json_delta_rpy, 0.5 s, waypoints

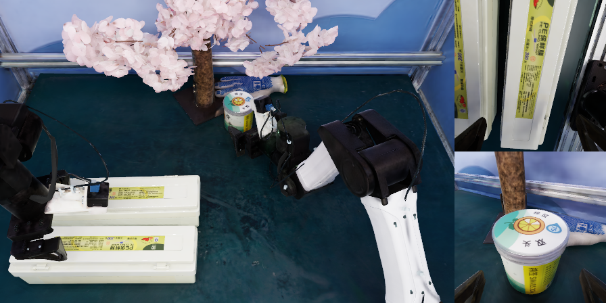R 520 -65 50, 85 49 -19, 50 -87 1, 96. L 176 277 155, 2 -17 -99, -99 -14 1, 97. Camera -127 -5 739, 63 -1 -78, -1 -100 0

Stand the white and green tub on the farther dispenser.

{"right": {"position": {"x": 33.7, "y": 18.9, "z": -11.6}, "rotation": {"roll": -0.5, "pitch": 1.8, "yaw": -0.1}, "grip": 1.00}, "left": {"position": {"x": -2.4, "y": 66.1, "z": 6.2}, "rotation": {"roll": 0.2, "pitch": 0.5, "yaw": 9.0}}}
